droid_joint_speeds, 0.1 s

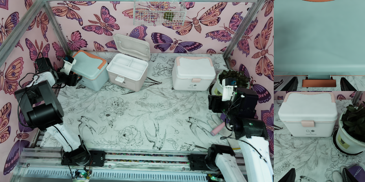R joints -6 34 38 -38 -5 -3, 242 -312 211, 82 0 -57, 1 -100 0, 70. L joints 28 99 65 -23 38 44, 415 407 133, 68 -34 -65, -45 -89 -1, 61. Camera -161 37 842, 56 3 -83, 4 -100 -1

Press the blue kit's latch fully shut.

[0.00, 0.00, 0.00, 0.00, 0.00, 0.00, 0.28, 0.01, 0.01, 0.03, -0.05, 0.00, 0.04, 0.36]
